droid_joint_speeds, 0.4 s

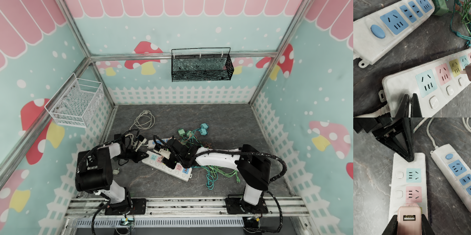R joints 61 104 66 -11 -4 -6, 220 115 99, 26 60 -75, 92 -38 1, 26. L joints 11 91 38 -29 47 41, 266 232 44, 23 -70 -68, -60 -65 47, 0. Camera -125 43 879, 64 0 -77, -1 -100 -1

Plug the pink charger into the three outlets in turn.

[0.00, 0.00, -0.01, 0.01, 0.01, 0.00, 1.00, 0.00, 0.00, 0.01, -0.02, 0.01, 0.01, 1.00]
